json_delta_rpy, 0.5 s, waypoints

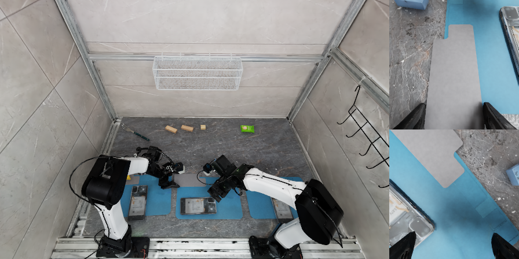R 234 -88 58, 23 22 -95, 76 -65 4, 92. L 293 110 16, 2 -71 -70, -100 -3 0, 69. Camera -133 31 891, 66 -1 -75, 1 -100 1

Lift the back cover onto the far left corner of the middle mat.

{"right": {"position": {"x": 17.0, "y": 31.2, "z": 28.0}, "rotation": {"roll": 7.9, "pitch": -3.7, "yaw": 0.9}, "grip": 1.00}, "left": {"position": {"x": 0.2, "y": 0.1, "z": -0.5}, "rotation": {"roll": -0.2, "pitch": 0.8, "yaw": 0.1}, "grip": 0.60}}
